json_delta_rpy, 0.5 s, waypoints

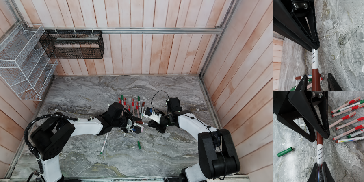R 287 -148 82, 21 66 -72, 95 -32 -2, 9. L 303 -84 76, 23 -82 -52, -68 24 -69, 35. Camera -129 -61 878, 64 -1 -77, -2 -100 0

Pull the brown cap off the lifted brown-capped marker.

{"right": {"position": {"x": -0.9, "y": -0.3, "z": -1.1}, "rotation": {"roll": -0.1, "pitch": 0.4, "yaw": -0.1}, "grip": 0.00}, "left": {"position": {"x": 6.4, "y": 4.6, "z": -0.6}, "rotation": {"roll": 0.4, "pitch": -0.5, "yaw": 1.6}, "grip": 0.00}}
